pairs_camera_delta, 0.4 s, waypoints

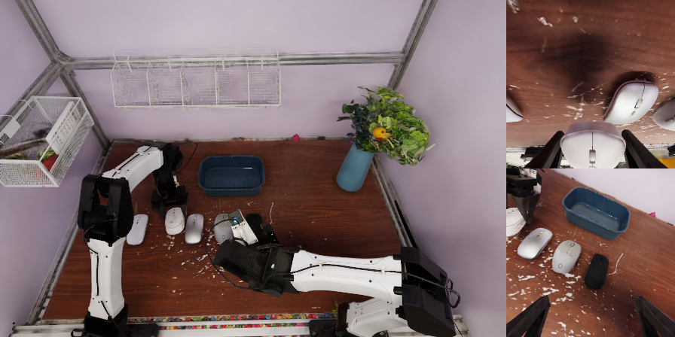R -16 183 764, -17 -25 95, 91 -42 5, 88. L -260 151 932, 9 84 53, 99 -14 6, 58. Camera 886, 0 -63 -77

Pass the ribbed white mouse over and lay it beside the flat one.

R: position x=+10 y=+5 z=+7 rotation rx=-0.5 ry=+1.9 rz=-1.0 grip=+1 | L: position x=-37 y=+34 z=+35 rotation rx=-2.1 ry=+3.1 rz=+7.5 grip=-41
